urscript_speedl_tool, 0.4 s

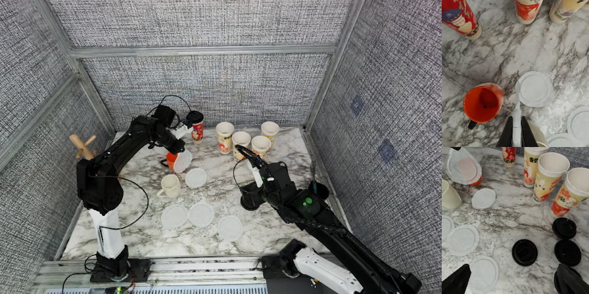R 104 640 389, -33 65 68, 90 -1 44, 93. L -185 685 596, 31 90 32, 72 0 -69, 9. Camera 874, -1 75 66, 100 2 0

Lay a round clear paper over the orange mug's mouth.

speedl(in_tool([0.000, 0.000, 0.000, 0.00, 0.00, 0.00]), a=5) # right
rq_move(0) # right
speedl(in_tool([-0.021, -0.119, 0.046, -0.02, 0.00, 0.01]), a=5) # left
rq_move(255) # left
